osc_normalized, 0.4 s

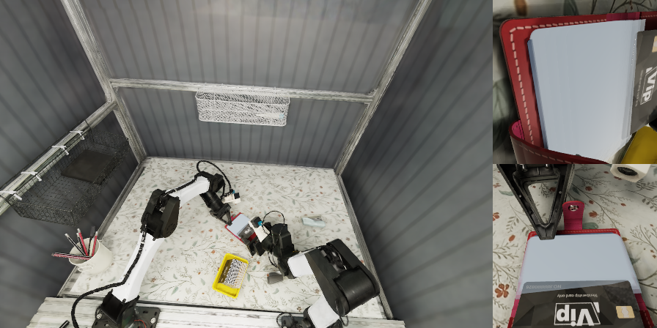R 305 -97 43, 60 65 -48, 74 -67 2, 85. L 357 6 25, -44 -59 -68, -47 -49 73, 0. Camera -78 -69 843, 70 1 -71, 5 -100 3

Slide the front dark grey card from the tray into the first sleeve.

[0.000, 0.005, 0.003, 0.003, -0.003, -0.003, -0.72, 0.000, -0.001, -0.002, -0.004, 0.005, 0.000, 1.00]
